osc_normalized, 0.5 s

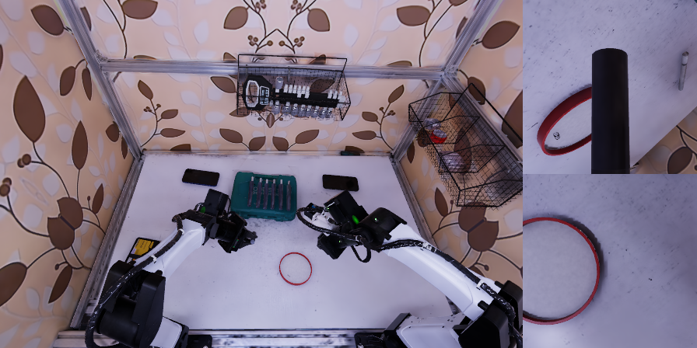R 245 -116 160, 27 25 -93, 71 -71 2, 19. L 278 95 122, 12 -69 -71, 66 -48 58, 13. Camera -107 92 909, 63 -3 -77, -2 -100 3

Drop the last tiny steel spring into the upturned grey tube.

[-0.077, 0.143, -0.161, -0.083, 0.085, 0.101, 0.62, 0.111, -0.003, 0.103, 0.038, -0.560, -0.111, 0.99]
